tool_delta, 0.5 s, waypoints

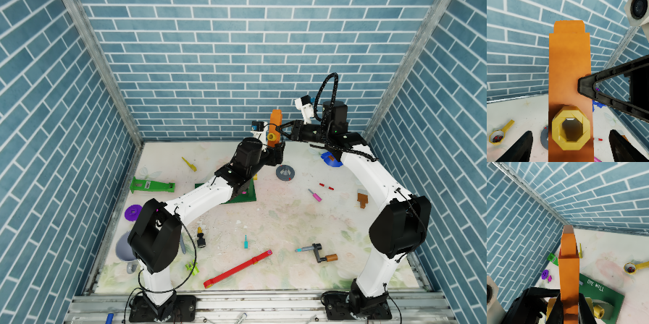R 129 558 607, -82 30 49, 55 64 53, 14. L 105 596 575, 53 20 82, 83 -34 -45, 75. Camera 903, 1 77 64, 100 -1 0

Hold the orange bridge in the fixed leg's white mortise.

R500499500500500499486 L497500500500499500495
